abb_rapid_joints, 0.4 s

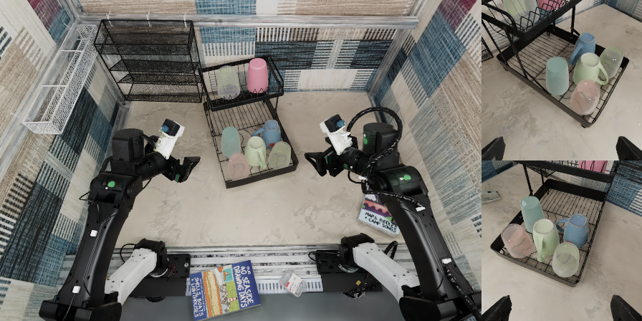R joints 12 49 60 -45 -22 -15, 253 -191 290, 67 51 -54, 61 -79 0, 81. L joints -9 49 60 -45 24 16, 254 191 289, 66 -53 -53, -62 -78 0, 92. Camera -156 28 920, 51 0 -86, -2 -100 -2
T_ROB_R: MoveAbsJ [11.9,49.3,60.1,-45.3,-21.7,-15.1], vmax, fine, tool0;
T_ROB_R: g_MoveTo 80.9;
T_ROB_L: MoveAbsJ [-9.3,49.4,60.0,-44.8,24.0,15.8], vmax, fine, tool0;
T_ROB_L: g_MoveTo 92.4;

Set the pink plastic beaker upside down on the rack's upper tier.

Stop;
